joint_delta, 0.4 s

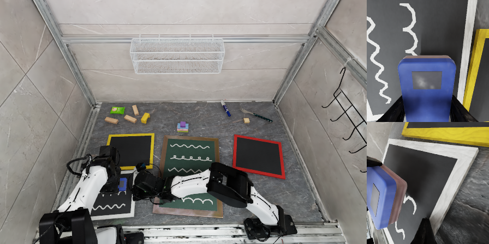R joints 70 133 84 7 0 54, 204 253 21, 26 71 -66, 36 -70 -61, 0. L joints 0 74 42 -51 -9 -86, 225 333 69, 13 15 -98, 99 -5 12, 53. Camera -111 69 898, 62 -7 -78, -11 -99 1

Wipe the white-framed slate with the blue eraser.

R501506499482501500500 L481503486497486470485
